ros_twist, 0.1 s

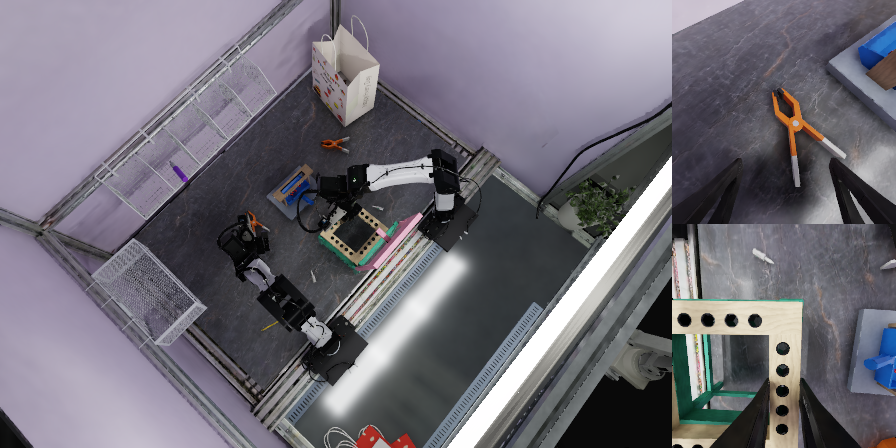R 243 -18 124, -4 33 -94, 100 1 -4, 28. L 450 213 35, 51 -44 -74, -65 -76 0, 84. Camera -11 290 1498, 18 -20 -96, -74 -67 0

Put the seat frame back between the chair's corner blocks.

right_twist: {linear: {x: -0.009, y: -0.001, z: -0.006}, angular: {x: 0.00, y: 0.00, z: 0.00}}
right_gripper: {position: 0.000}
left_twist: {linear: {x: -0.023, y: 0.016, z: 0.037}, angular: {x: 0.00, y: 0.04, z: 0.00}}
left_gripper: {position: 0.084}
